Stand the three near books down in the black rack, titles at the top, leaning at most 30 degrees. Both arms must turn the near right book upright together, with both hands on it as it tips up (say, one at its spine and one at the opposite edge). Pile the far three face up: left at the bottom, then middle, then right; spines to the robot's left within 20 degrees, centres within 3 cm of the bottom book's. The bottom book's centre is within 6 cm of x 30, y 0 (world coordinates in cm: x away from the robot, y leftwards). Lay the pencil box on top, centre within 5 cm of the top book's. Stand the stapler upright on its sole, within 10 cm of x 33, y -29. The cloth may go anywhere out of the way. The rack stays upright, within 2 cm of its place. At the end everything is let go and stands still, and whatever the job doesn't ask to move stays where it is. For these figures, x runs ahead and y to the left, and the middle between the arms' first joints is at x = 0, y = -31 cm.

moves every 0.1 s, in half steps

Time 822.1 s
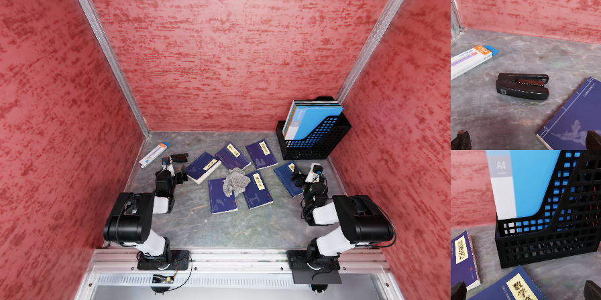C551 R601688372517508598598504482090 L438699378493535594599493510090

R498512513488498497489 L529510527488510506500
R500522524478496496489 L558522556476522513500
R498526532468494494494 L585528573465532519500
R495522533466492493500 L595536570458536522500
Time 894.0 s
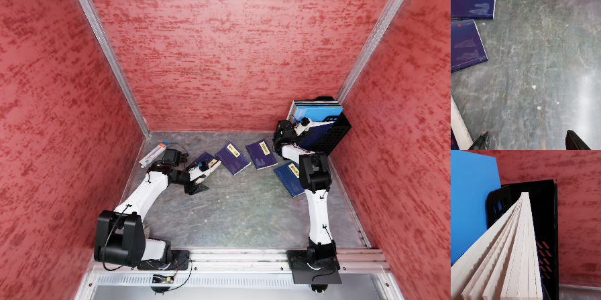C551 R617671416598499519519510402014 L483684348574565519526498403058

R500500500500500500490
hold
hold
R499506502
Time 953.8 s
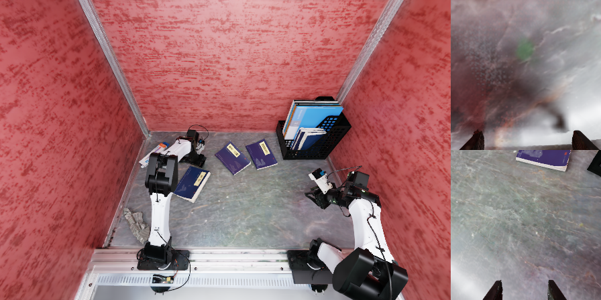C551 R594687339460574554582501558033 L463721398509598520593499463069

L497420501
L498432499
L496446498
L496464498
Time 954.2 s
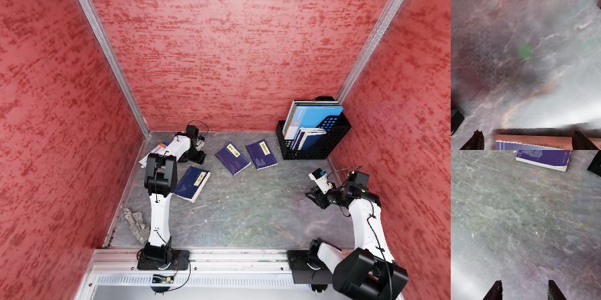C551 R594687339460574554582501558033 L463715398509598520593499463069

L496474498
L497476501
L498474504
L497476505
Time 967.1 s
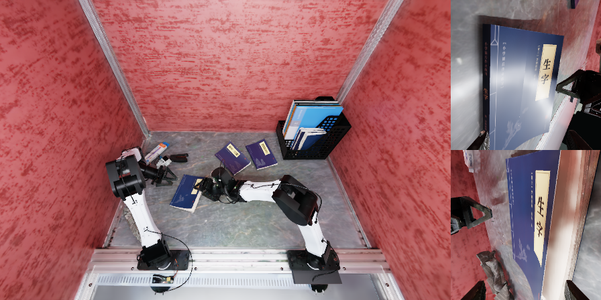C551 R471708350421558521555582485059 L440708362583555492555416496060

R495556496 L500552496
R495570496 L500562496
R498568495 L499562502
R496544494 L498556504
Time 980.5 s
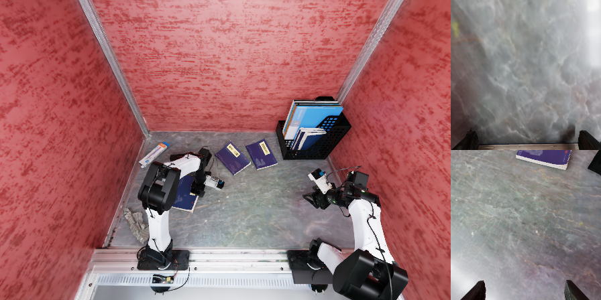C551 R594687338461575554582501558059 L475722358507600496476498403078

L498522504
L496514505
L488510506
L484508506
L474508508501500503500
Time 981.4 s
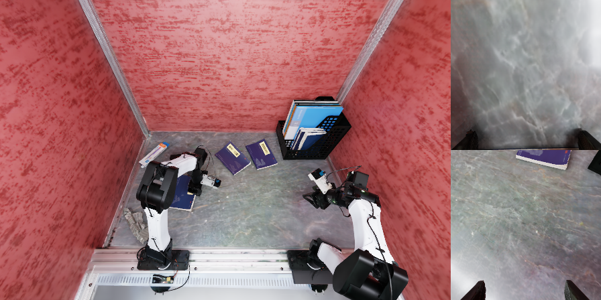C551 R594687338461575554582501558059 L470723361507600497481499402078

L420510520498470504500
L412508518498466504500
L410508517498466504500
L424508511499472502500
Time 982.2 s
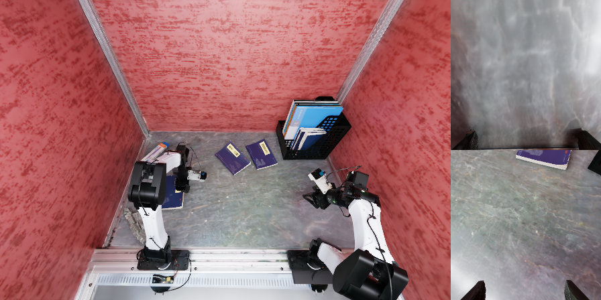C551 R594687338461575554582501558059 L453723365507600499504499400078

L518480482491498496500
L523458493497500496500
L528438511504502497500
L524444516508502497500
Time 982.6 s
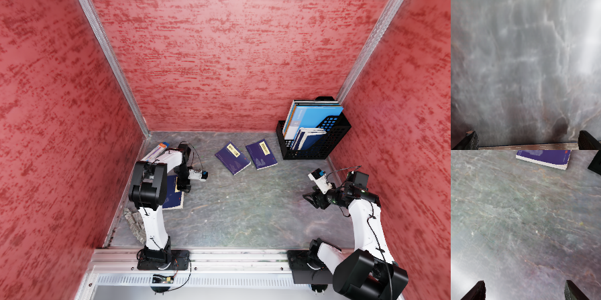C551 R594687338461575554582501558059 L455720364507600496504496400078

L516454514508500497500
L505470503
L504478502
L505478504
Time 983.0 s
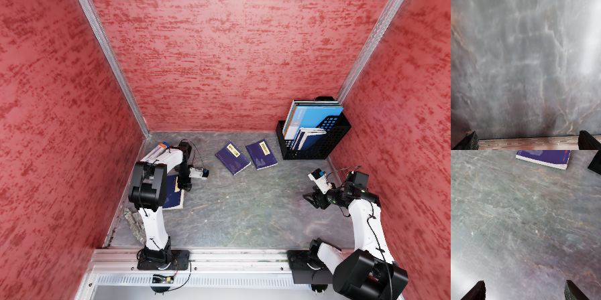C551 R594687338461575554582501558059 L456718364507600497504496400078

L506478507506500496500
L506480507506500496500
L506486507
L505494504
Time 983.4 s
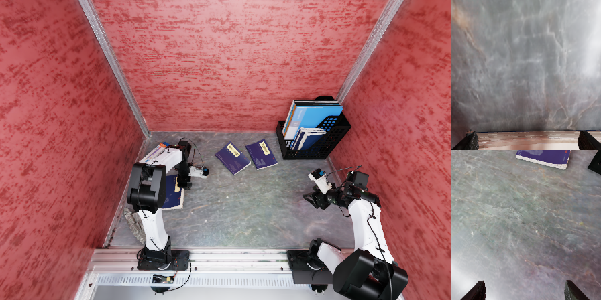C551 R594687338461575554582501558059 L456715365508600499504499400078

hold
hold
hold
hold
L486480502499476502500
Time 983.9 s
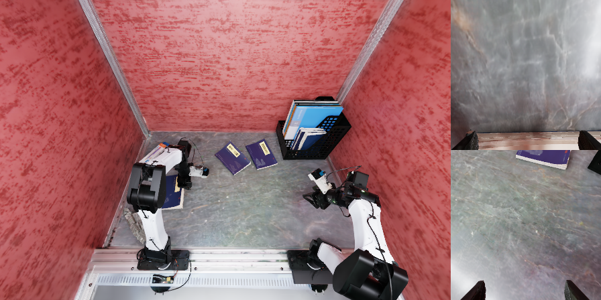C551 R594687338461575554582501558059 L457715365509600499505499400078

L472460502496452503500
L461462504496432505500
L453474502496420505500
L446492497493416506500
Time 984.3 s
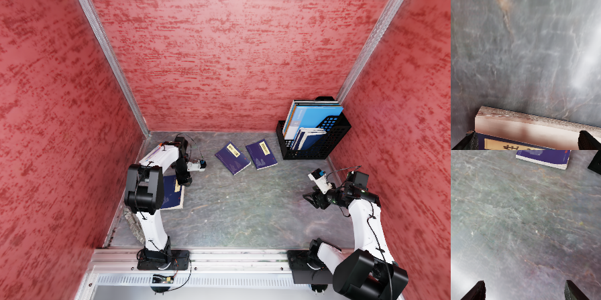C551 R594687338461575554582501558059 L453710367509600501533498406078

L445502494490414506500
L444502496492412507500
L444502498494412508500
L444504498496412509500
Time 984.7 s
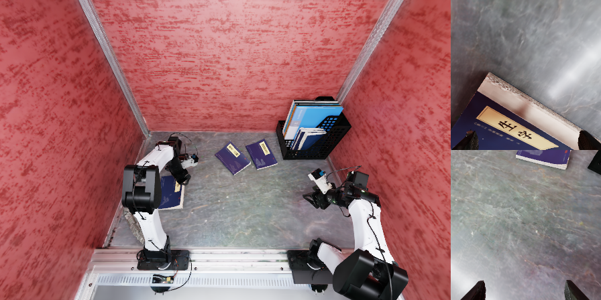C551 R594687338461575554582501558059 L447710366507600501568495427078

L444504498496412509500
L444504496496412509500
L443504495496410509500
L442504492496410509500
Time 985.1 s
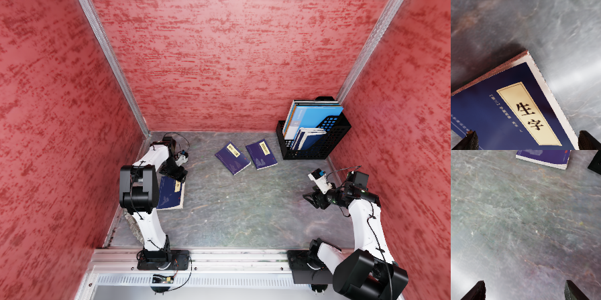C551 R594687338461575554582501558059 L441710367505600501592495461078

L443504490498410510500
L443504490498412510500
L443504489498412510500
L442506486498412510500
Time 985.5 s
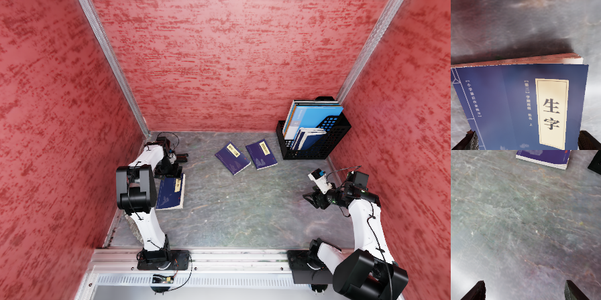C551 R594687338461575554582501558059 L434710366504600501600496502078

L442506486498410510500
L441506483498410510500
L442506482498410510500
L442504482499412511500
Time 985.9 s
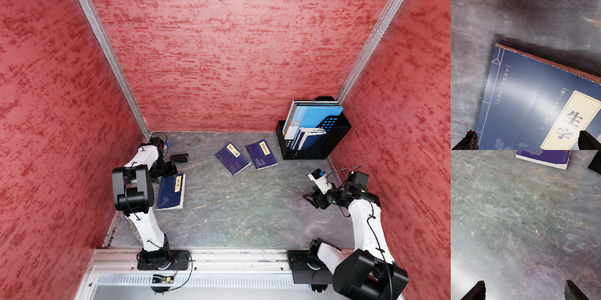C551 R594687338461575554582501558059 L428710365502600501590498543078

L443504480499412511500
L443506480499412511500
L441506481499410511500
L441508479499410511500
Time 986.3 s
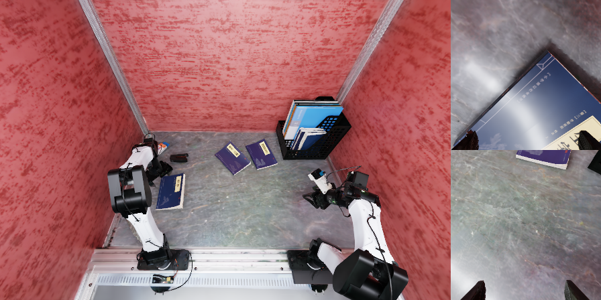C551 R594687338461575554582501558059 L422709364500600501565499576078

L441508479498410513500
L442508477498412513500
L441506474498412513500
L441512474500412513500
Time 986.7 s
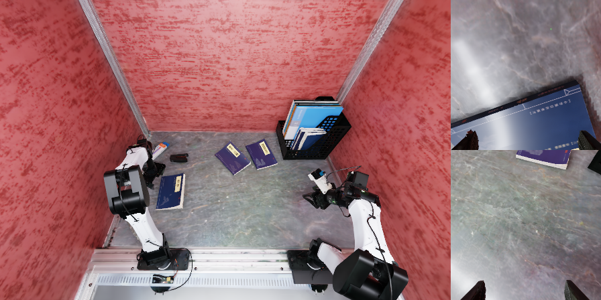C551 R594687338461575554582501558059 L415709362498600501528500596078

L440518472500410513500
L454518476498434513500
L467514482498460510500
L477510487498480510500
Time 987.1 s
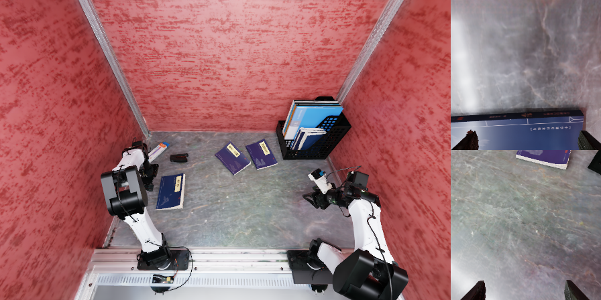C551 R594687338461575554582501558059 L411710361497600501499499600078

L480510486496488509500
L480510486496492509500
L481510484496494509500
L484508486496496509500
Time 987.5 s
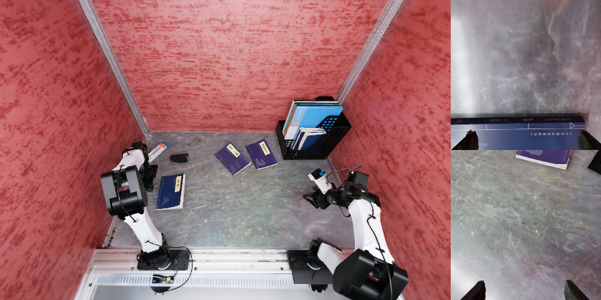C551 R594687338461575554582501558059 L410712359495600499495500600078

L486504491497498505500
L492498498
L496498500
hold
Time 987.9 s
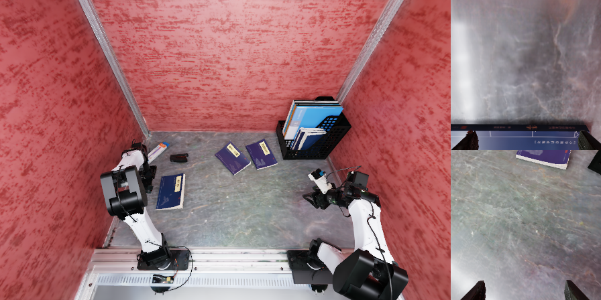C551 R594687338461575554582501558059 L409712359492600498494501600078

hold
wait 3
L502516501
L504534502
L504550500
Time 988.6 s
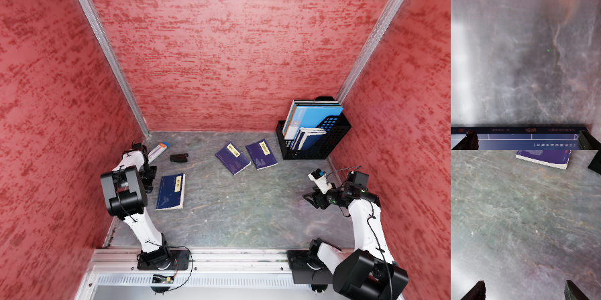C551 R594687338461575554582501558059 L409713359492600499494500600078

L506558501498498499500
L503560504
L503562504
L504558500
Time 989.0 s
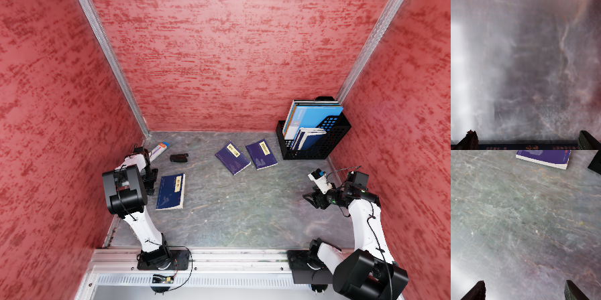C551 R594687338461575554582501558059 L409719359492600500494499600078

L505550498
L507536499
L511528501
L516522499495500497500
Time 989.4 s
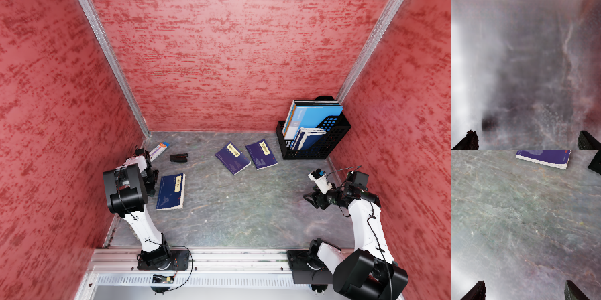C551 R594687338461575554582501558059 L408722359491600501493498600078

L522522495493500497500
L531520495494498495500
L542520496493496492500
L552520494495496491500
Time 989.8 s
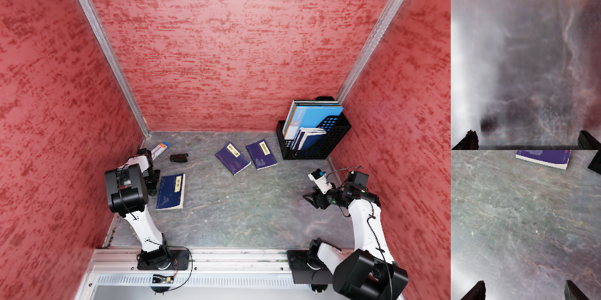C551 R594687338461575554582501558059 L411722360492600501493498600078

L561518493497496492500
L578518486496496494500
L586510487
L581506488498500495500
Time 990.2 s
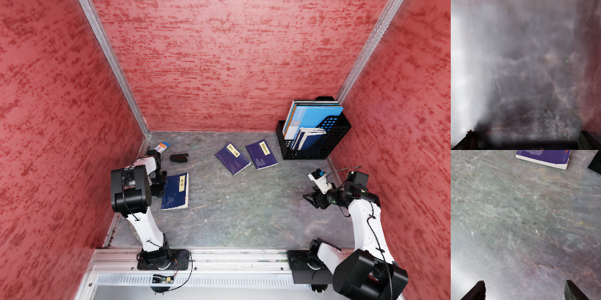C551 R594687338461575554582501558059 L421723358492600500493499600078

L569506486495502496500
L538506485495502497500
L517504479492502498500
L501494474489502499500
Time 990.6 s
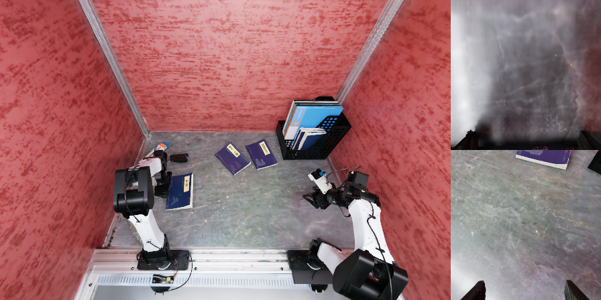C551 R594687338461575554582501558059 L425723357491600500494500600078

L494484471487502500500
L487462485492502498500
L479442503501500498500
L481450511
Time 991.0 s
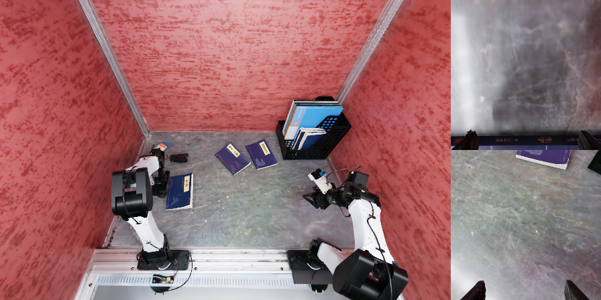C551 R594687338461575554582501558059 L423718357491600499493500600078

L491470505
L503492493495502497500
L507502490493502497500
L505502494495502497500
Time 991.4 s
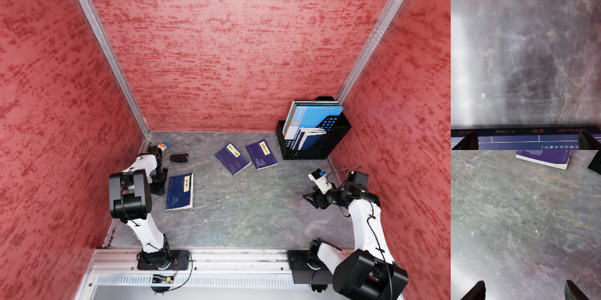C551 R594687338461575554582501558059 L422715357491600500493500600078

L504502497
L504502500
L504502502
L504504502
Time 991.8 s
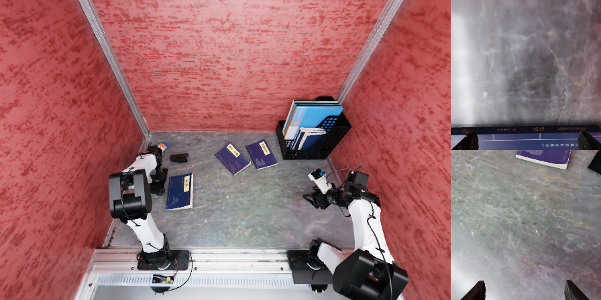C551 R594687338461575554582501558059 L422714357491600499494500600078

L503506499
L503506499
L503506499
L503504499
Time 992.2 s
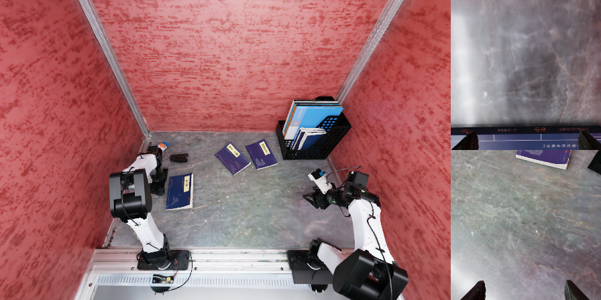C551 R594687338461575554582501558059 L423715356492600498494501600078

hold
hold
hold
L512480554510514502460
L525458607518528504460
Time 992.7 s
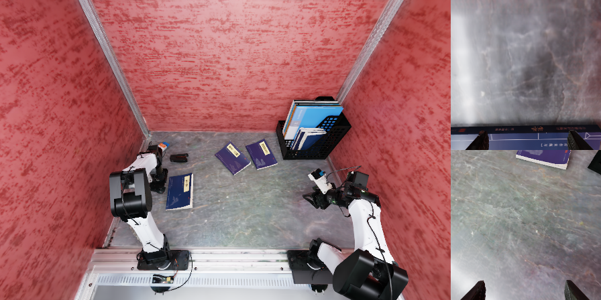C551 R594687338461575554582501558059 L423714360492600500496500600051

L542460650526540506460
L553472658527546508460
L564494645524548509469
L568502645524548509492
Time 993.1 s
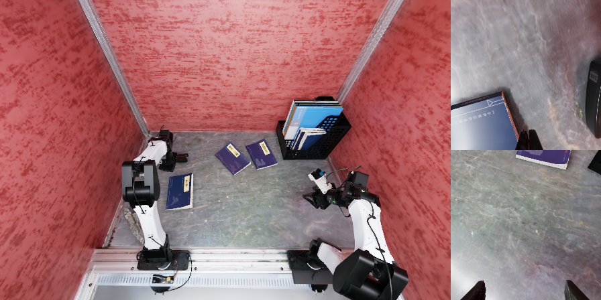C551 R594687338461575554582501558059 L432710385491598515519487597000

L576498647529548509500
L585492648533546509500
L596490643535546510500
L604490640537546511500
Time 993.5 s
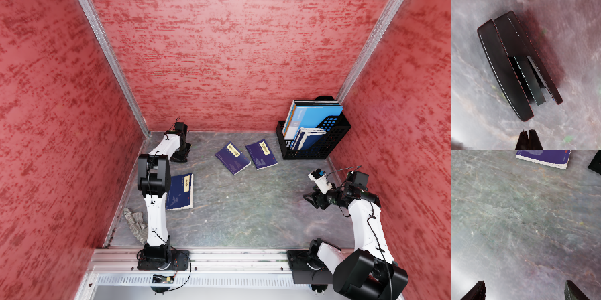C551 R594687338461575554582501558059 L447711406494595530543475587000

L614490634537546511500
L619490627539546512500
L626488617539546512500
L632488609541546513500
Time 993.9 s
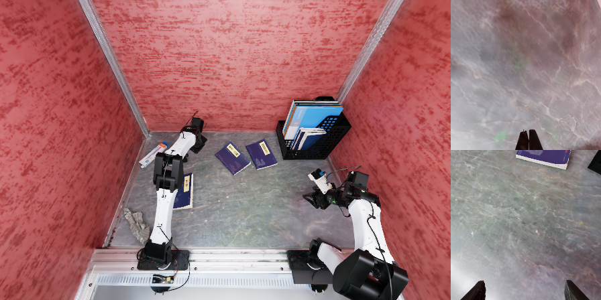C551 R594687338461575554582501558059 L467711424501589545563464569000

L639486599541544511500
L645484591544544510500
L652488576544544510500
L656492567547542509500
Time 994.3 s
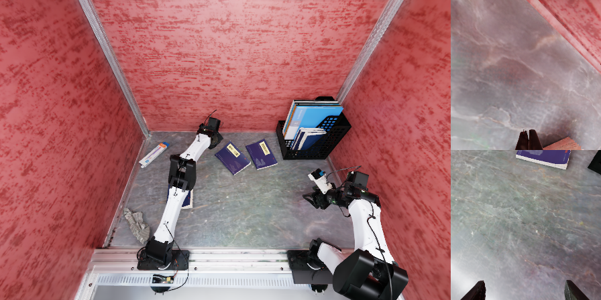C551 R594687338461575554582501558059 L491712435511580558578457545000

L608490549537530506500
L556486535527516504500
L513478528519504502500
L492470531518498500500
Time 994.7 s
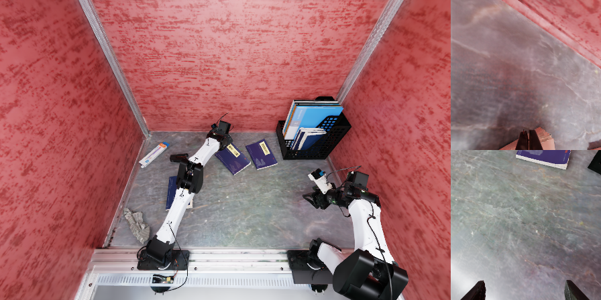C551 R594687338461575554582501558059 L504714436517577562584456532000

L490472531516496499500
L492478527513496500500
L493482523512498499500
L497486516509498500500
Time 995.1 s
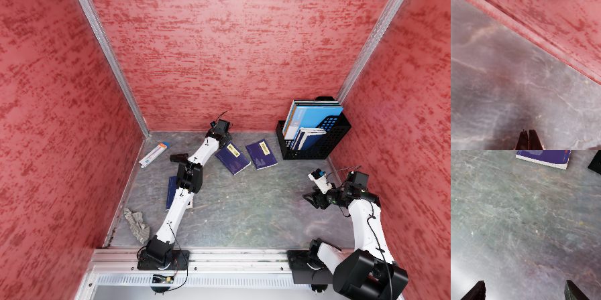C551 R594687338461575554582501558059 L503711439516573566583454531000

L498498508
hold
L501506498
L502508496
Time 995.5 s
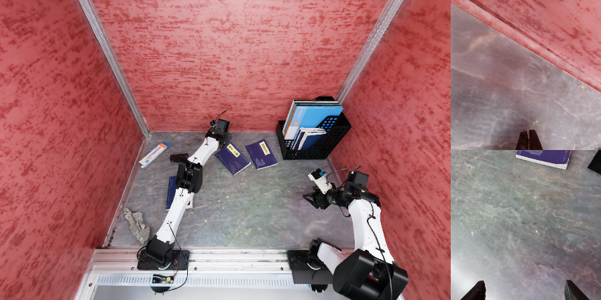C551 R594687338461575554582501558059 L502710440516572568583453530000

L502508496
L502506496
L502506496
L502504496
L502504496
L502504496
L502504496
L502520496
L504538495
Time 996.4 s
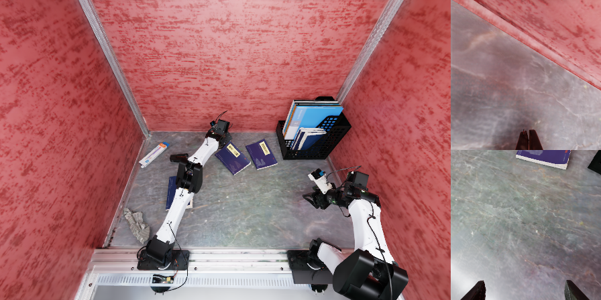C551 R594687338461575554582501558059 L502713440515572567583454531000

L504550495
L506544501503502499500
L507530508506502496500
L506524512506502496500
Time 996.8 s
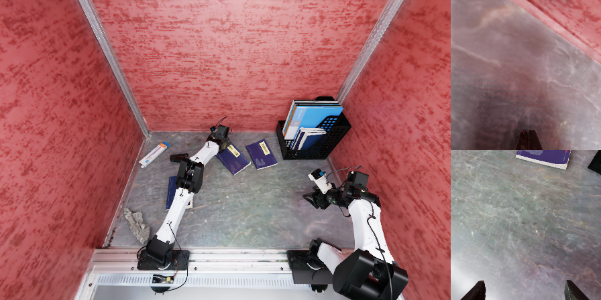C551 R594687338461575554582501558059 L502721439515574566584456531000

L506526505
L505534498500502500500
L503532493
L501532485490502502500
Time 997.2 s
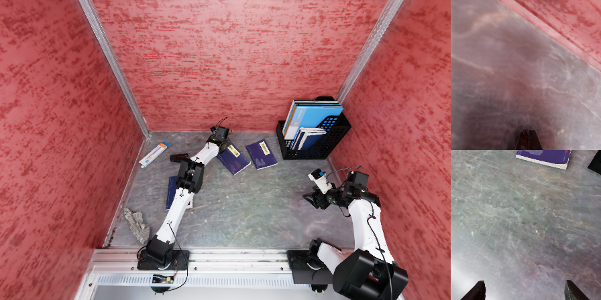C551 R594687338461575554582501558059 L502722441516571569583453529000

L501532483490502502500
L502530481490502502500
L508530477490502502500
L511528472490502502500
L517530464487504500500
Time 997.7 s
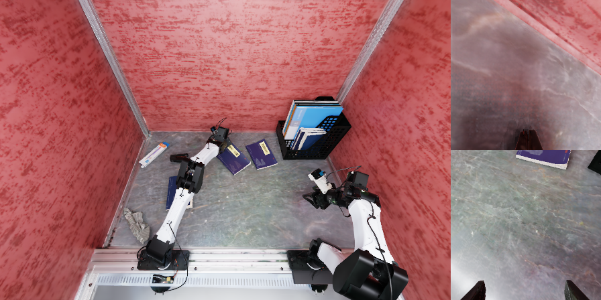C551 R594687338461575554582501558059 L503722441516569570583452528000

L529530454485508499500
L541540437477512498500
L551548425470518497500
L562546416465524494500
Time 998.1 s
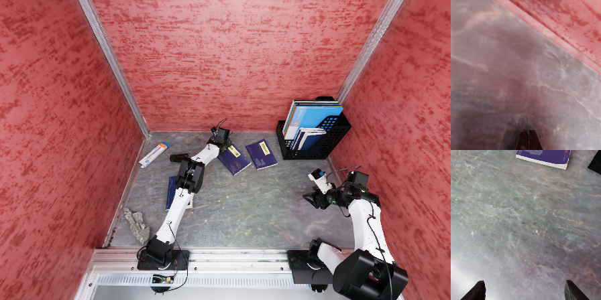C551 R594687338461575554582501558059 L504722440517569571583451527000

L570546407461528493500
L588546389456536490500
L599544374452542488500
L585546385456538490500
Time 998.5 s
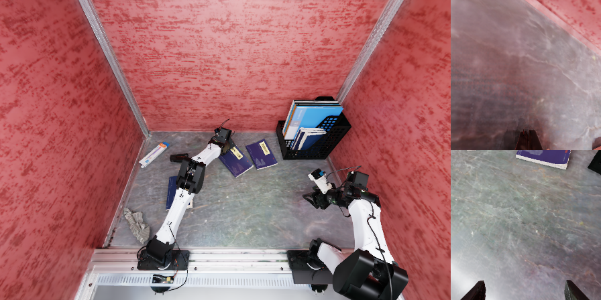C551 R594687338461575554582501558059 L511721435527572564583449522000

L567546401461530495500
L567548392458532496500
L573548378452538493500
L567548381455536496500
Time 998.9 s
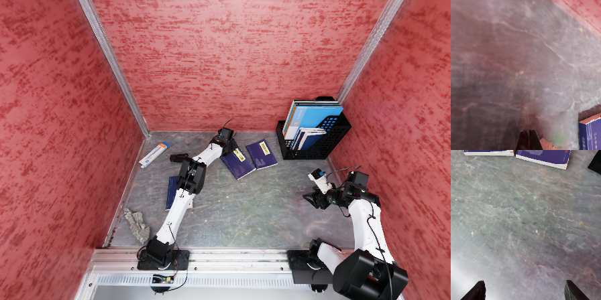C551 R594687338461575554582501558059 L517721430536574557582446518000

L566548383455534496500
L569550369453538497500
L574548353448542498500
L563550366452536499500
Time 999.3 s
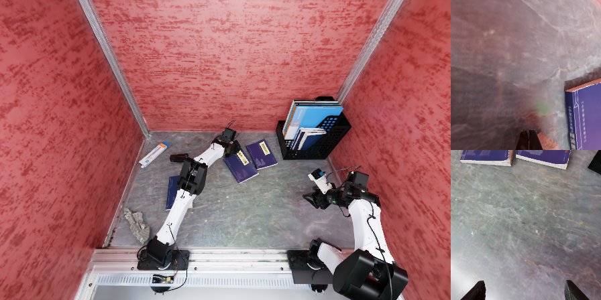C551 R594687338461575554582501558059 L524721423544576547582445512000

L554548373453532500500
L551542369453534500500
L551536365452536499500
L541528385458530500500
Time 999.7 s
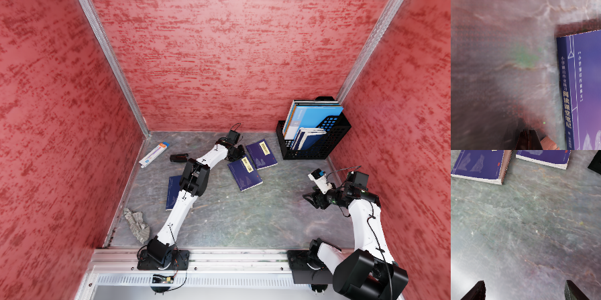C551 R594687338461575554582501558059 L531722413551580532582444508000

L536526391462526502500
L531524402468524502500
L516522428475514506500
L502520448479508508500
